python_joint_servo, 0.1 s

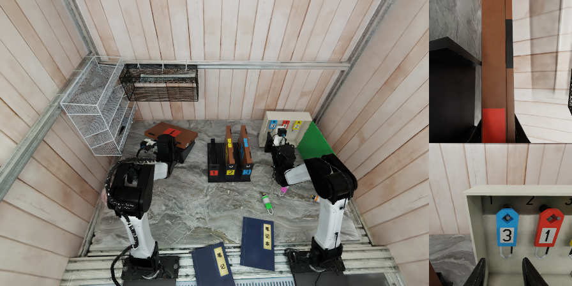R joints 14 119 49 71 15 -1, 521 -228 150, 100 -4 0, -4 -100 0, 42. L joints -6 110 56 34 -15 -84, 526 285 128, 93 14 -34, 36 -15 92, 22. Camera -106 90 878, 62 -3 -78, -4 -100 1
right.servo_j([0.240, 2.085, 0.861, 1.235, 0.270, -0.013])
right.gripper.move(0.042)
left.servo_j([-0.111, 1.924, 0.972, 0.601, -0.254, -1.466])
left.gripper.move(0.022)

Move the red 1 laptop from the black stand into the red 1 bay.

left.servo_j([-0.125, 1.899, 0.961, 0.581, -0.258, -1.435])
left.gripper.move(0.000)
